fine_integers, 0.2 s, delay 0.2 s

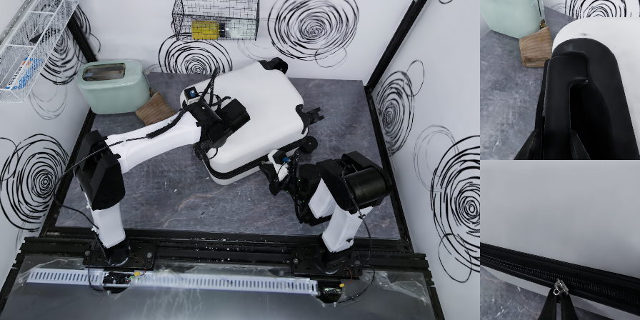R 280 -117 84, 64 73 -24, 75 -66 -3, 6. L 349 94 210, 67 39 -63, 50 -87 0, 28. Camera -176 -43 894, 51 0 -86, 3 -100 2
28049,-11662,8435,-19512,-8513,-15053,576,34925,9445,21015,-25596,-6831,-12202,2837

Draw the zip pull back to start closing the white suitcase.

29014,-12434,8511,-19963,-8131,-15587,214,34804,9497,20773,-25476,-6497,-12181,2242
